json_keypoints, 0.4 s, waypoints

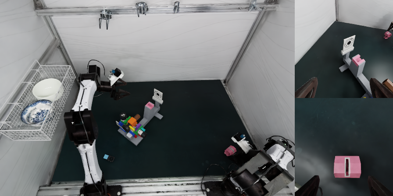R 150 -387 69, 45 29 -84, 52 -85 -2, 80. L 470 183 250, 21 -89 -40, -96 -26 6, 89. Camera -129 82 875, 64 -2 -77, -4 -100 -1
{"right": {"points": [95.9, -422.7, 170.2, 124.1, -344.9, 70.1, 175.9, -430.0, 68.1]}, "left": {"points": [443.9, 289.7, 298.2, 417.1, 168.9, 252.9, 522.0, 196.9, 246.8]}}

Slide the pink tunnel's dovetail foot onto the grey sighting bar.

{"right": {"points": [104.8, -421.5, 159.2, 135.0, -345.5, 58.3, 186.3, -430.7, 58.4]}, "left": {"points": [444.0, 289.7, 298.0, 417.3, 169.0, 252.7, 521.9, 196.9, 246.5]}}
